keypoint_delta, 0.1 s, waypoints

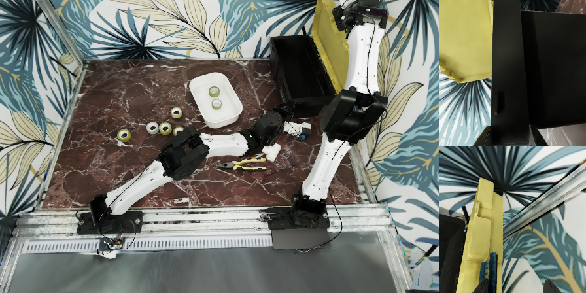R 416 482 755, 27 45 85, 81 -58 5, 45. L 267 726 560, 61 6 79, -3 100 -5, 32. Camera 842, 1 88 47, 100 -1 0

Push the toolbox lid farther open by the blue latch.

R503510505495504497489512501 L499496500499541498502462503
